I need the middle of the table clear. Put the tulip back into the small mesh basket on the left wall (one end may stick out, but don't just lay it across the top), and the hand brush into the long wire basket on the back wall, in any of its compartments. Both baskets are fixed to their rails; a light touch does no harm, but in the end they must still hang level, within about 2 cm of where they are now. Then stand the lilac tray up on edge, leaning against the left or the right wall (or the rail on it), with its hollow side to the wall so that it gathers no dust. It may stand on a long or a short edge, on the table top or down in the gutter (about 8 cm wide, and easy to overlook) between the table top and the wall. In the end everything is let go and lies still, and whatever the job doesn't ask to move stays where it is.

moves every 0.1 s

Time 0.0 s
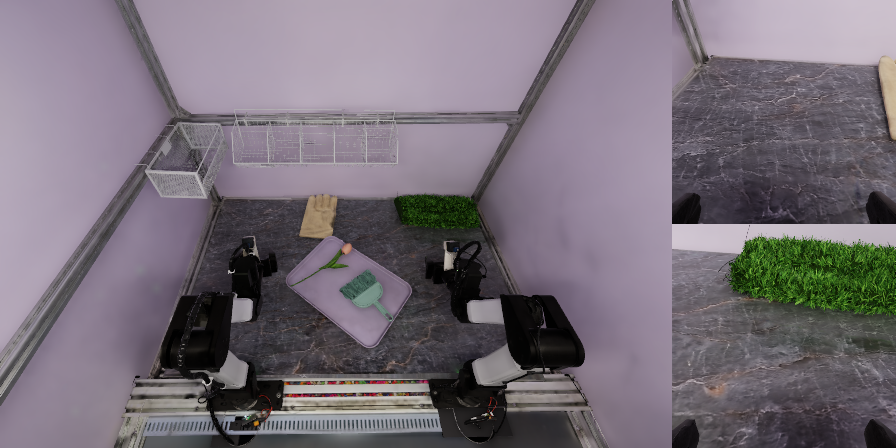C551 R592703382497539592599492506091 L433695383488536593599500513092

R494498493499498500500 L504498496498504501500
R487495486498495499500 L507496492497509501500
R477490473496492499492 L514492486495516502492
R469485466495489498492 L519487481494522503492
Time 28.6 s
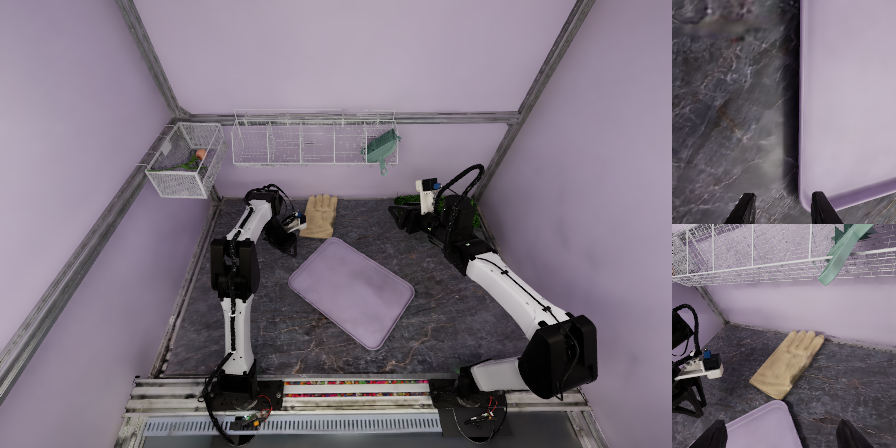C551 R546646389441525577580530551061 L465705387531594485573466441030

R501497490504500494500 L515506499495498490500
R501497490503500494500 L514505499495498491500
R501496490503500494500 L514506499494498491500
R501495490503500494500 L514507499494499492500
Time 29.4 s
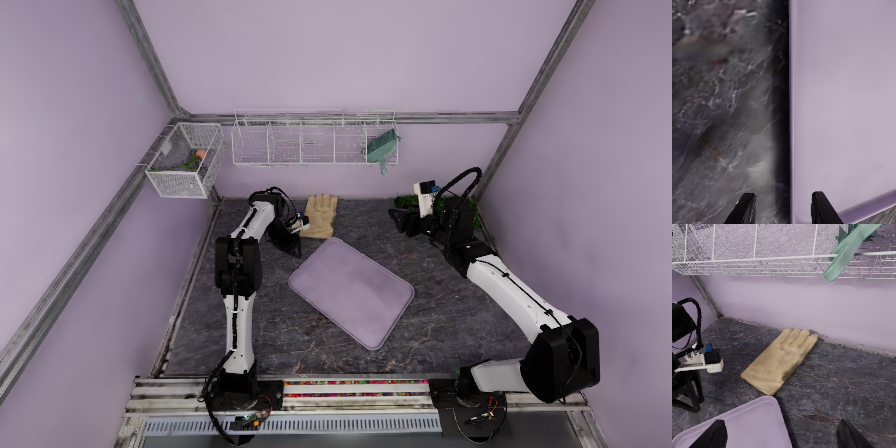C551 R546647388442526577582522553061 L469708388538591482571459443030

R500495492 L506499497496499495500
R500494494 L506499497496499496500
R501497496 L504499496496499496500
L503500495496499498500
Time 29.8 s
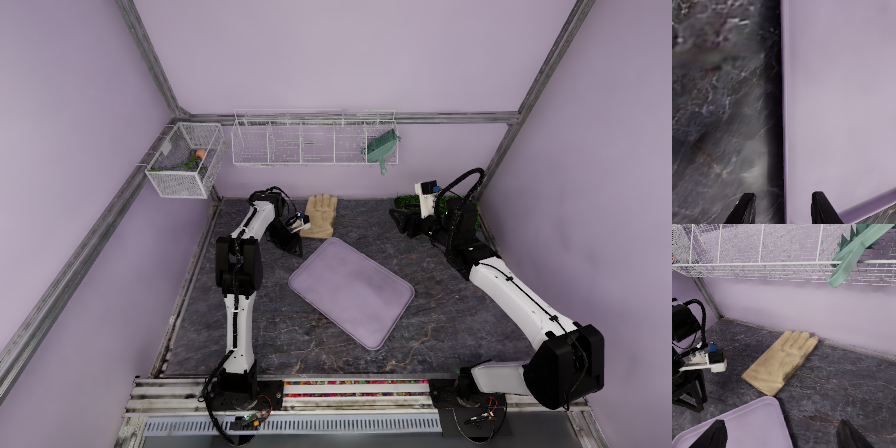C551 R546645386443525578582521554061 L470708388541589481570456444030

R500503500 L501500496497499499500
R500502500 L500500498
hold
hold
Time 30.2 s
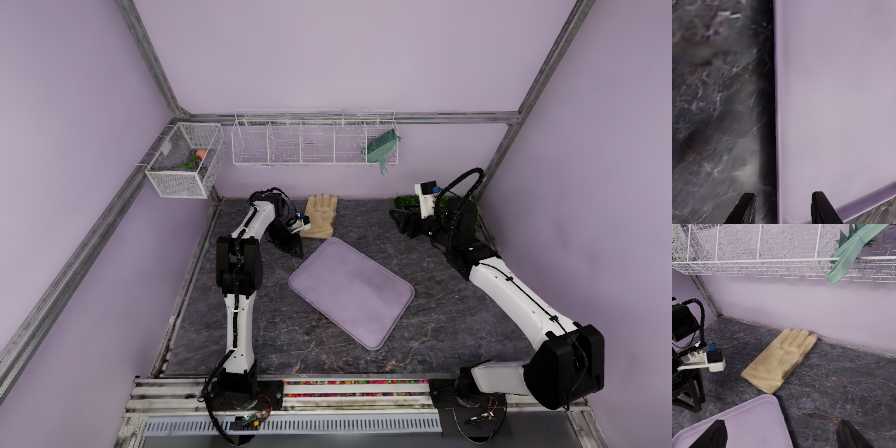C551 R547645386443526578582521553061 L470708387542588480570454445030

hold
hold
L502511497498501502495
L504519494495502504495
L504520493495503505500
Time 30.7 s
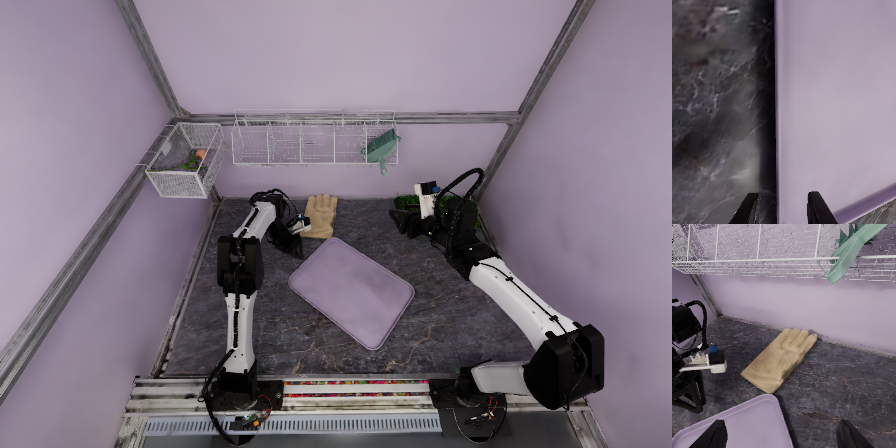C551 R547646386443526578582521553061 L471710386542588477570453446026

L504522492494503506500
L502518493496503506500
L500515494496502506500
L499514495497502506500
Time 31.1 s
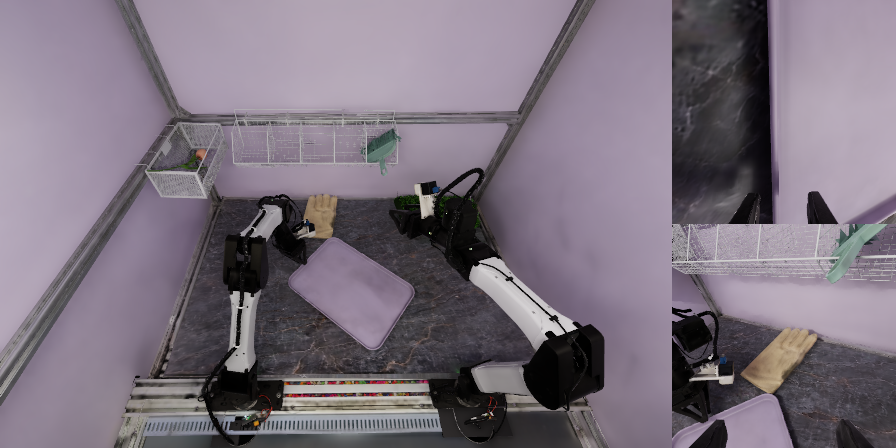C551 R547646386443526578582521553061 L473716385539588472570452447026

L498510496498501505500
L498509497499501505500
L498509497499501504500
L499511496499502504500
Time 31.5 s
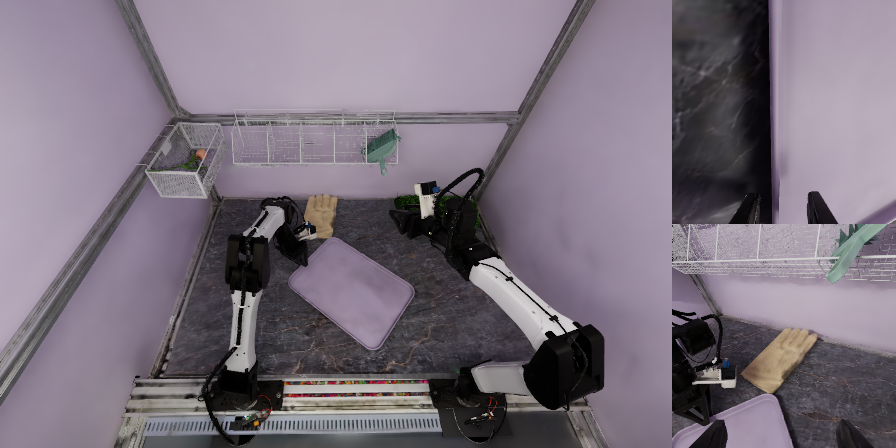C551 R547646386443526578582521553061 L474717384537588470570453447026

L499513496498502504500
L499513496499502504500
L498511496499501504500
L497508497500501503500
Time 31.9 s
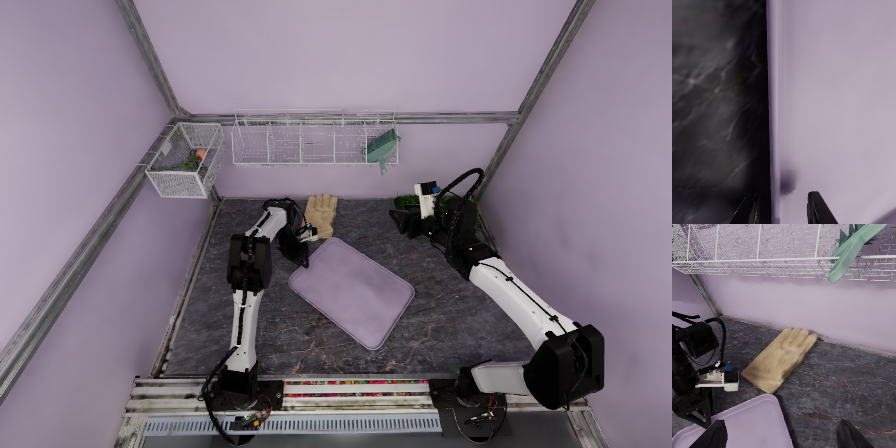C551 R547646386443526578582521553061 L475719384536588469570453447026

L497507497500501503500
L496506497499501503500
L496506497499501503500
L496506497499501503500
L496505497499501503500
L496505497499501503500
L497505497499501503500
L497505497499501503475
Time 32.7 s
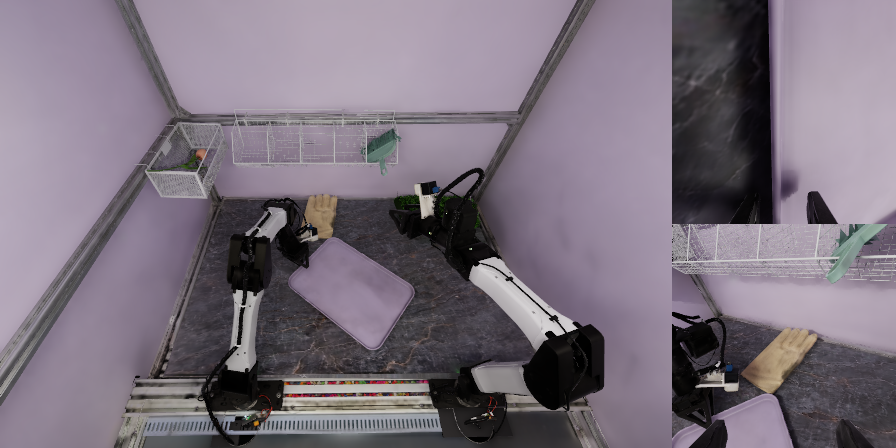C551 R547646386443526578582521553061 L474720384535588469571453447018

L497505497499501502475
L499503497499500501491
L500502498
L500502498
L500502498
L500502498
L500502498
L500502498
L500502498
L500502498
L500502498
L500502498
L500502498
R500504493505497494500 L500489498
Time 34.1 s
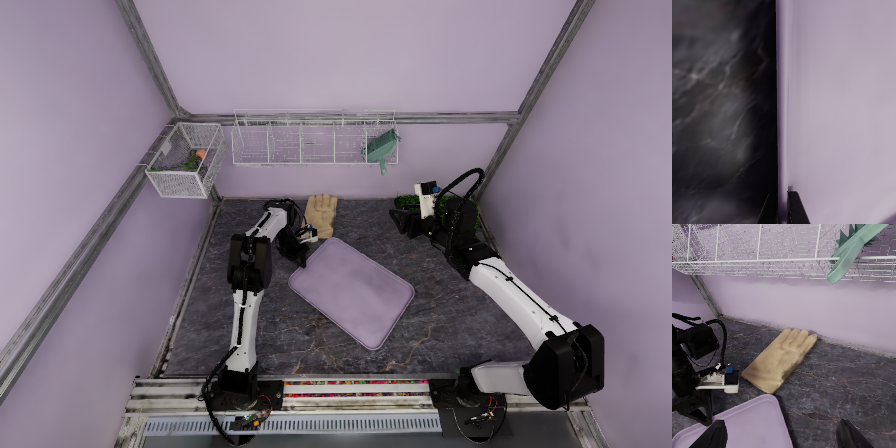C551 R547646386443526578582520553061 L474720383534589469571454446004

R501508486510494489500 L500475498
R502511479515491484500 L500466495499498501497
R502506477518489482500 L501459492498496500497
R501500476521487481500 L503459487497492499497
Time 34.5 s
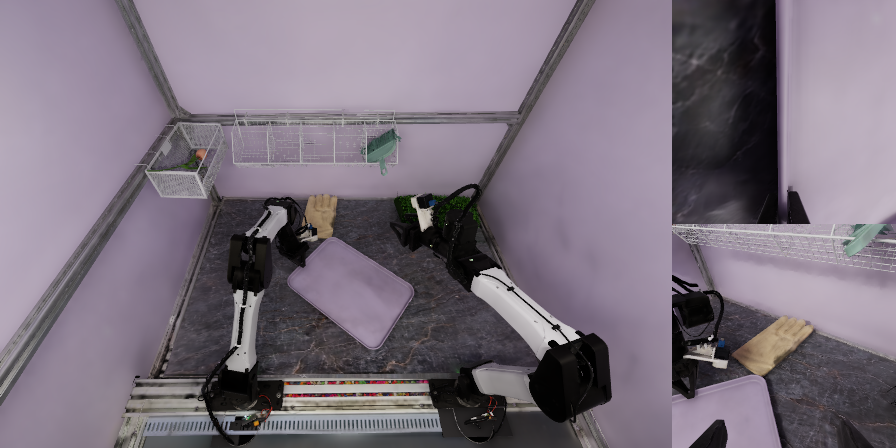C551 R547652380441527576580504560061 L473718382531589467573455448004

R501500477522487481500 L505456486497488498497
R500503476522486480500 L507454485497485497497
R501505476521487480500 L509454484497482496497
R502506477521487480500 L511456482496480495497
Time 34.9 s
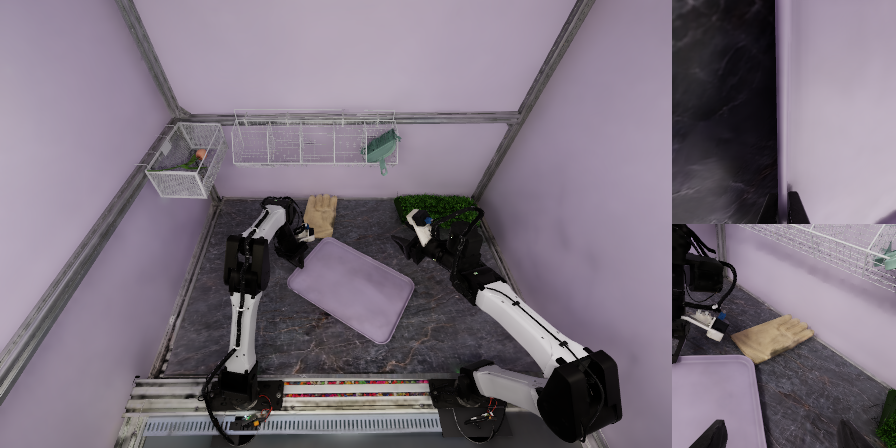C551 R547655372437525573570478568061 L472714378531589466580456459004

R503506477521487480500 L512459482496479494497
R503507477520487480500 L514460484497479493497
R502507477520486480500 L516461486498478492497
R502509476520486480500 L517461488499478491497
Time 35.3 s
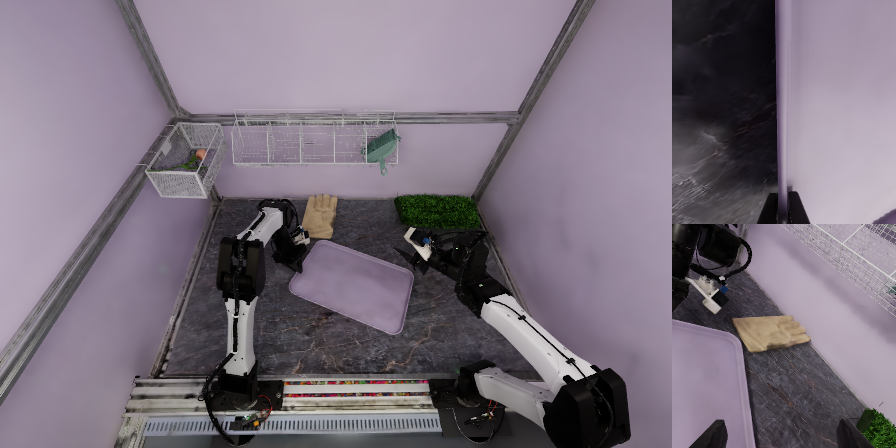C551 R547657364433523570555453569061 L472710372534587465587457477004

R502511476519486480500 L518461488499478491497
R502514475518487480500 L518460489499478491497
R502515475517487479500 L519460489499478490497
R503517474517487479500 L519461488499478490497
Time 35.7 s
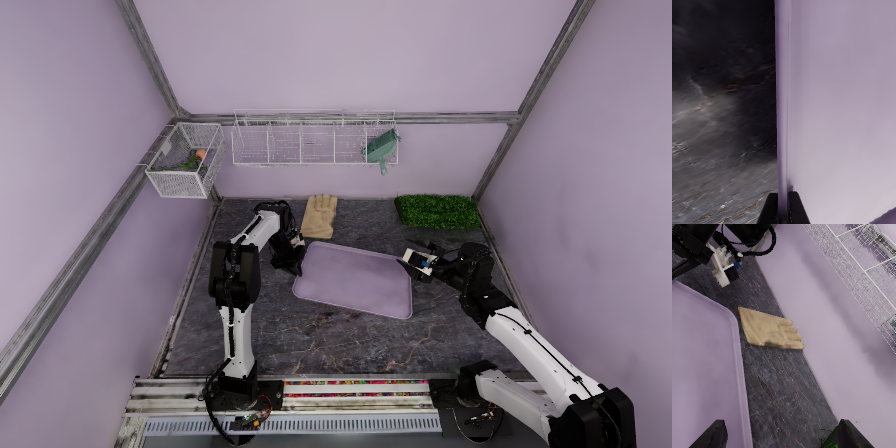C551 R548660357429523566537431563061 L472707366538587468591459497004

R503518474516487479500 L520461488500479489497
R503519474515487479500 L520461488500479489497
R502520474515487479500 L521461489500479489497
R502521474515487479500 L521461490500479488497
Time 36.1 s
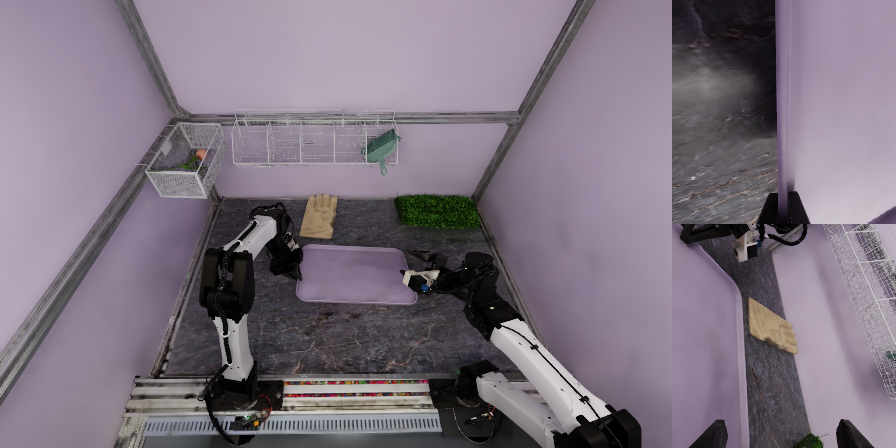C551 R548664350426525563515415551061 L472704361542586471591461516004

R502522474514487479500 L521461490501480488497
R501522477514487479500 L521462490501480488497
R499521480514487479500 L521462490501480488497
R492524486510489483500 L521462491501480488497
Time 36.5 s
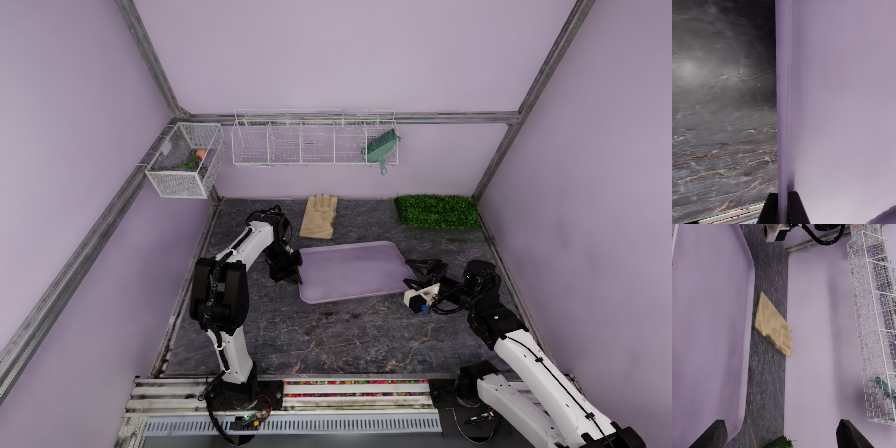C551 R549668345425528560496407538061 L473701355545585475587463533004

R487524490506491487500 L521462491502480488497
R489520494502495491500 L519466496503485488497
R492514503501498494500 L518468499504489488497
R493508508501501497500 L518470503505492488497
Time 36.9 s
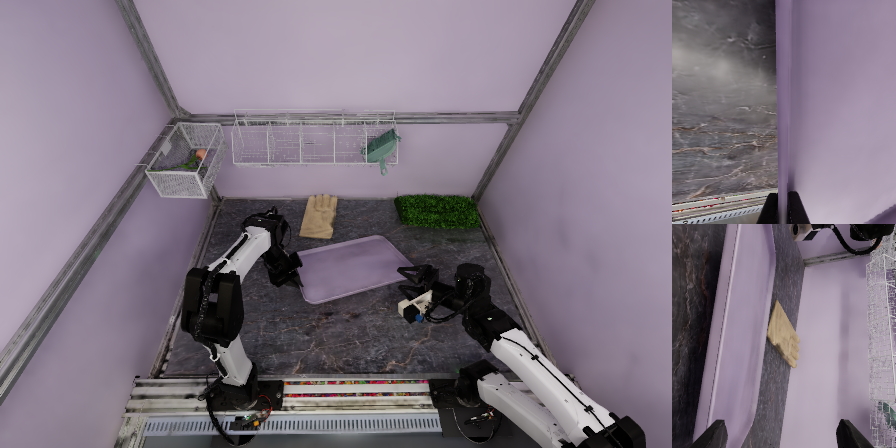C551 R545674342423533555484407532061 L473697351548585479581466548004

R492507509 L517471502506493488497
R493506507 L516471501506494488497
R495504507 L515471501506495488497
R495505507 L515472502506495489497
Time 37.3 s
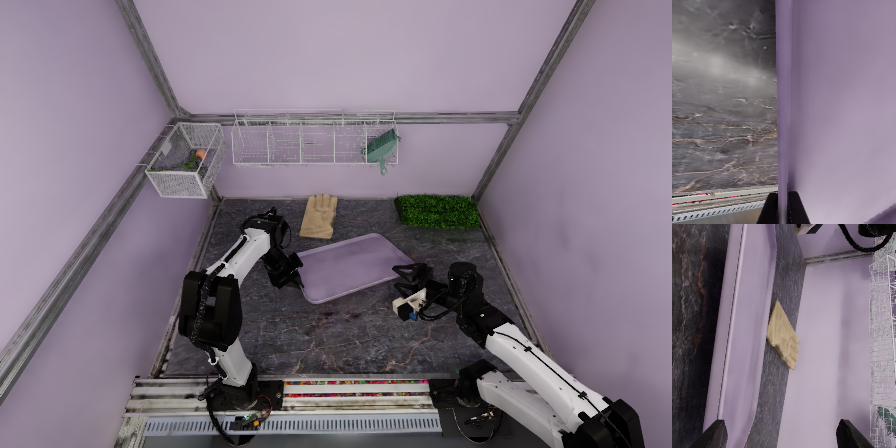C551 R543675344424533556482407531061 L474697350550585480578467553004

R494506506 L515472502507496489497
R494506506 L515472501507496489497
R496504504 L514473502507497489497
R498503503 L514474504507498489497
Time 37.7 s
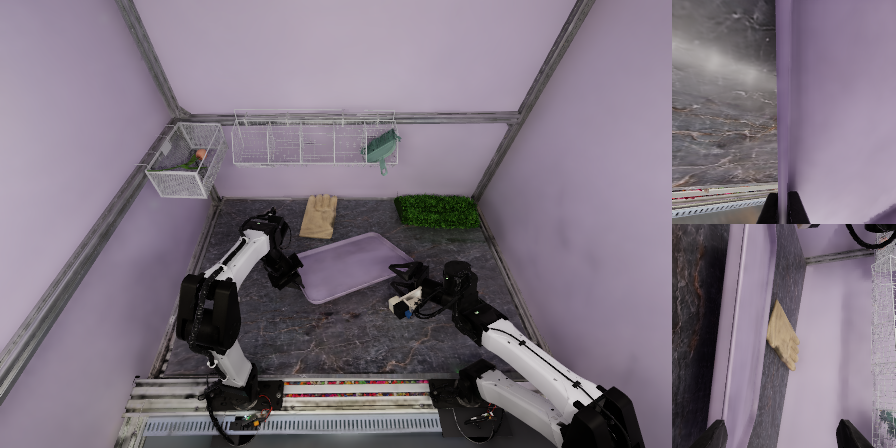C551 R541676346424533556482407530061 L474696349550584481576467557004

R500502501 L514475505508499489497
R500503500 L513475505508500489497
R500504500 L513475505508500489497
R500504500 L513477505508501489497
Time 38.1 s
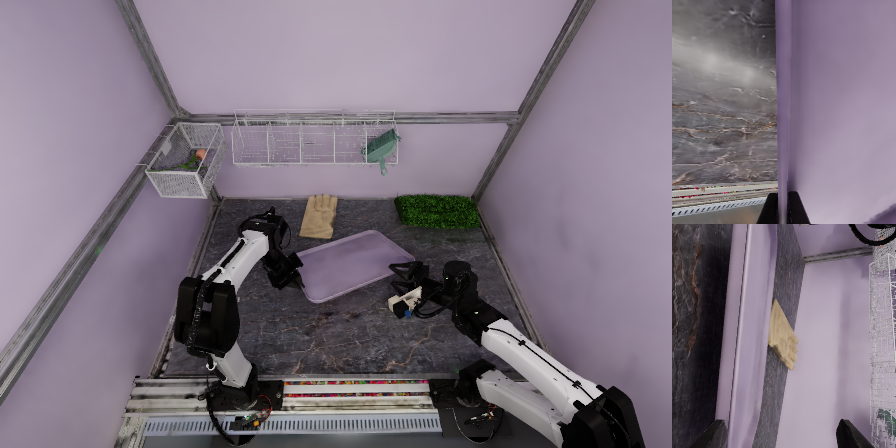C551 R541676346424533557482406530061 L475694349552584484574465557004

R500504500 L512481505506501490497
R500503500 L510487504504501492497
R500502499 L507493505502501494497
L505495505502501496497
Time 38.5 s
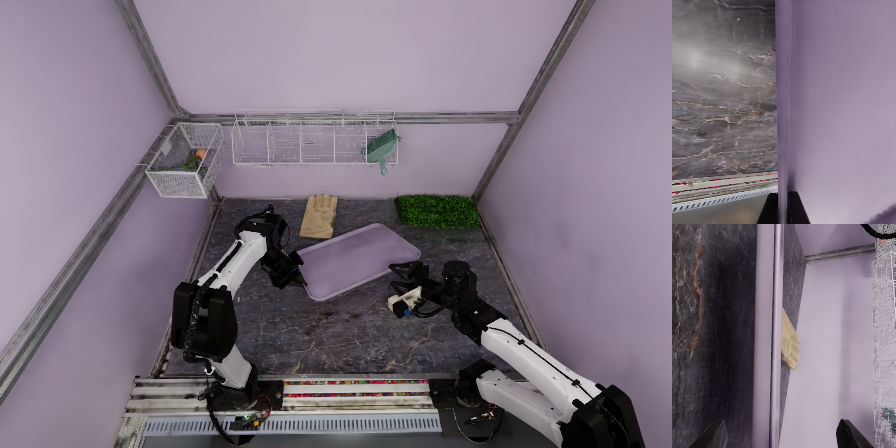C551 R541676346424533557483407532061 L477690348557581485572459556004

L503497505503501498497
L502498504
L500499503
L499499502
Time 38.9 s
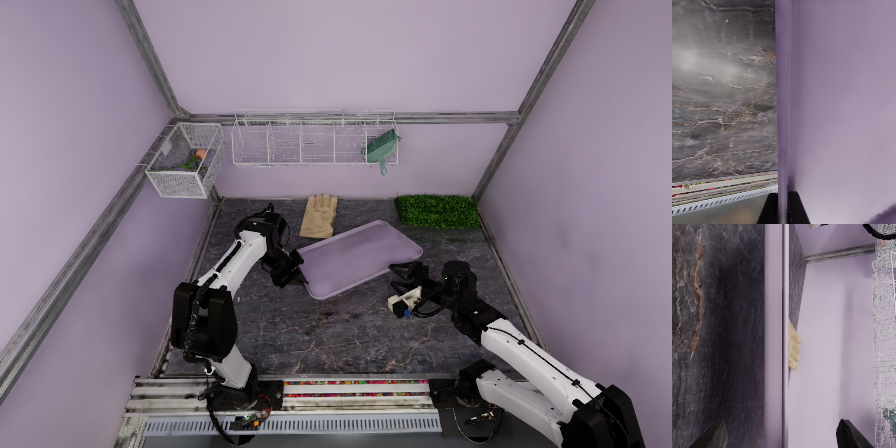C551 R541677346424533556483407532061 L478690349558580486572457555004

hold
hold
hold
hold
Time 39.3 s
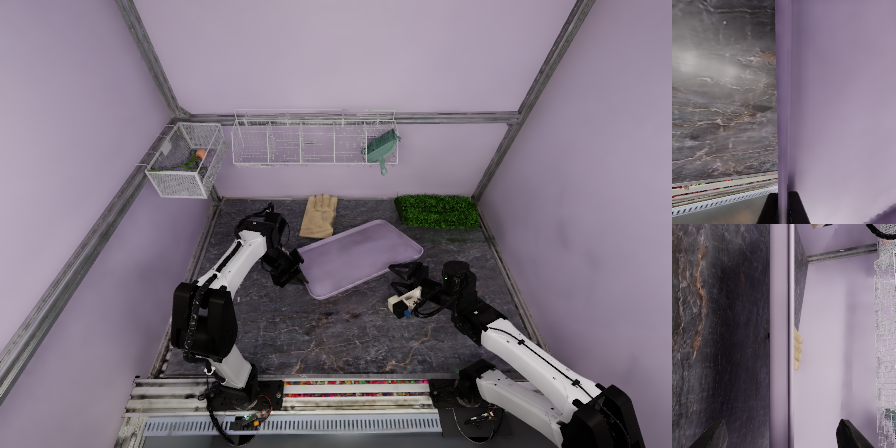C551 R541677346425534556483407533061 L478689350559580487572457555004

hold
R491503507
R482508515
R477509520501500500492
R479503523503501501492
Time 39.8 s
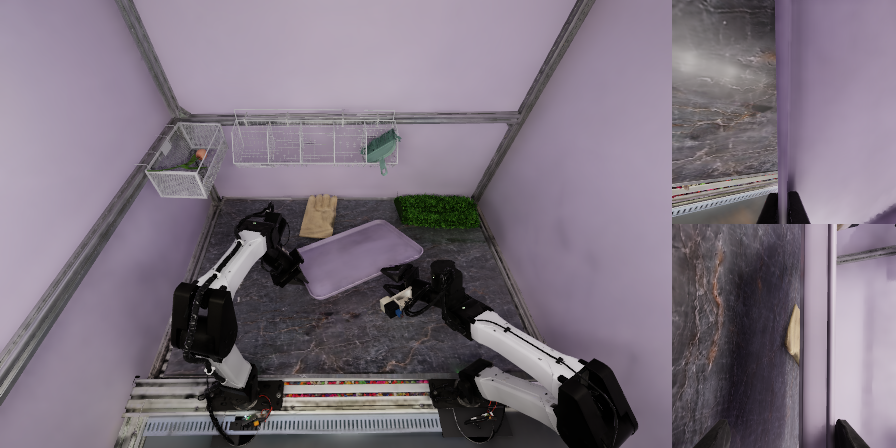C551 R536684348425539553479410537056 L478690350558580487572457555004

R482491522507502503500
R487486518507502504500
R488484517507501504500
R489484516506501504500
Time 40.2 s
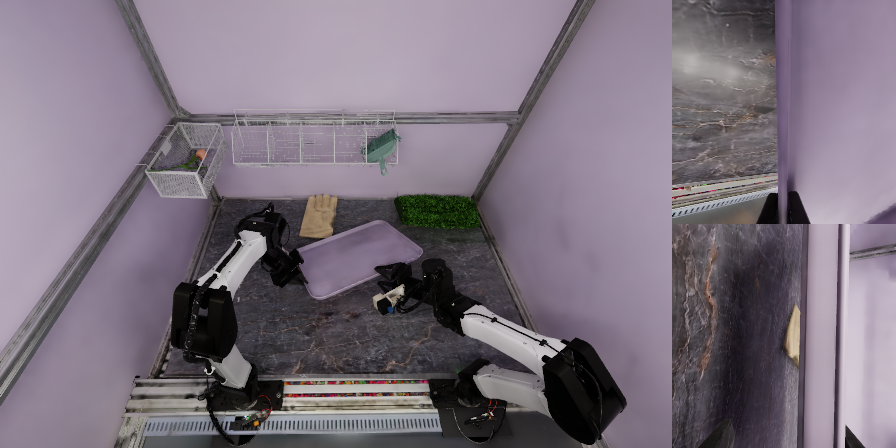C551 R532686351425539554479409536054 L478690350558581487572457554004

R488485516506501504500
R489485515505501503500
R489484515505501503500
R489484515505501503500
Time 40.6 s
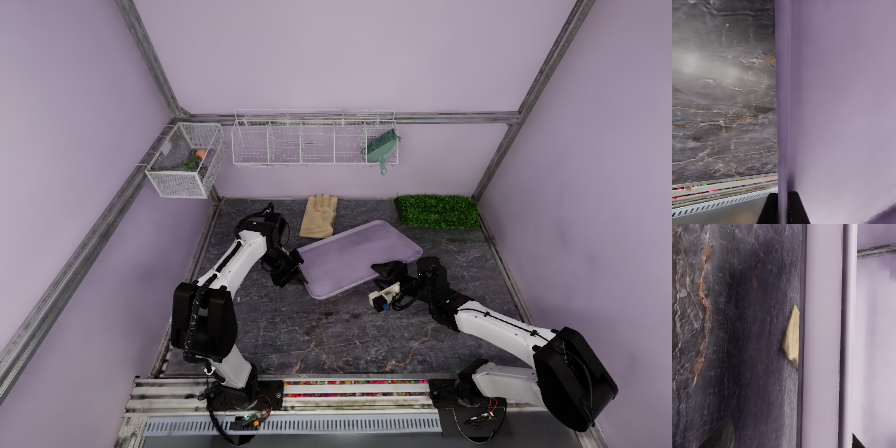C551 R530687353425539554479409536054 L478690350558581487572457554004

R489486514505501504500
R492487512505501503500
R494486510505500503500
R495484509505500503500
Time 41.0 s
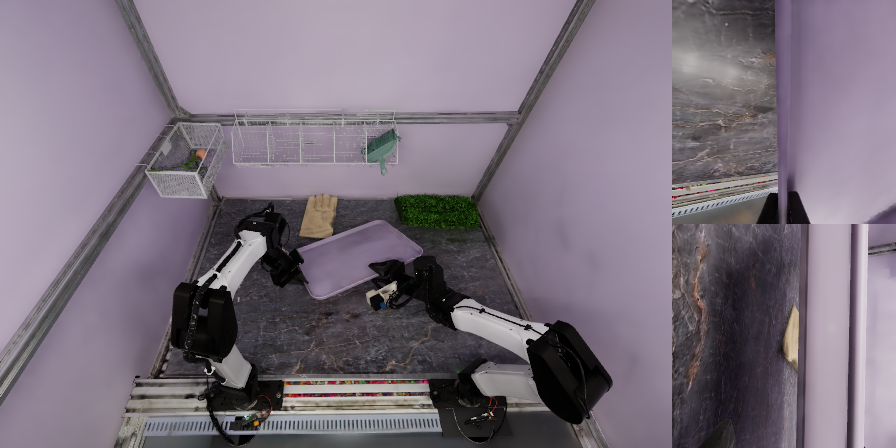C551 R528688354425539554479409536054 L478690350558580487572457554004

R495483509505500503460
R495484509505500503460
R496486508504500503465
R498495504502500501485
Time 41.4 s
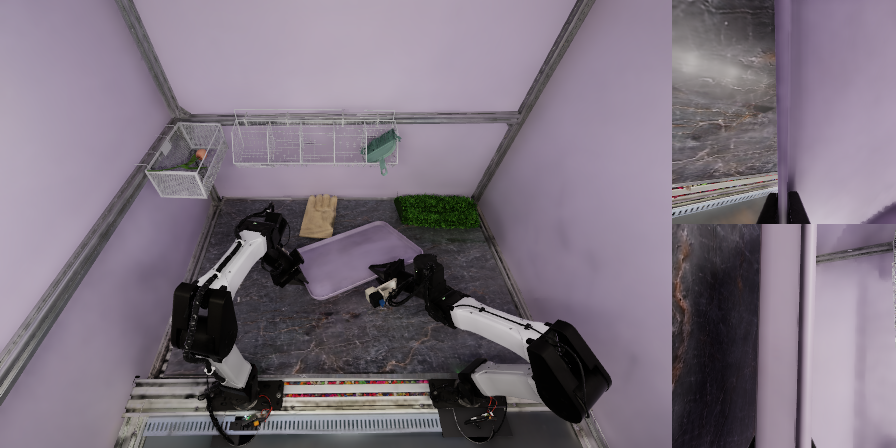C551 R528685356425535556481408534014 L478690349558580487572457554004

R498495503502500501486
R499495503502500501487
R499495503502500501487
R499495502
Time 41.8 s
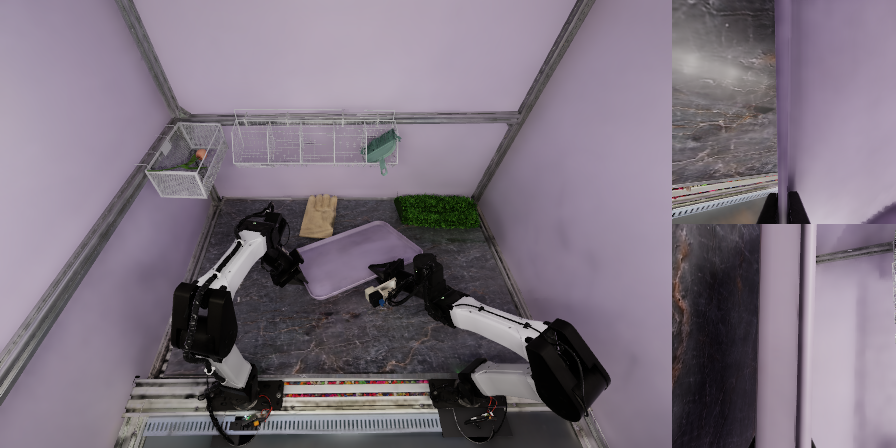C551 R527685356425535555481408534014 L478690350558581487572457554004

R499495502
R500495502
R500495502
R499495501
R499495501
R499495501
R500495501
R500496501
R500496501
R499496501
R499496501
R500496501
R500497501
R500496501
R499497501
R499497501
R500497501
R500497501
R500497501
R499497500
R499497500
R499497500
R500497501
R500497501
R499497500 L500501500499500500527
R499498500 L501501500499500500527
R499498500 L498502500499500501520
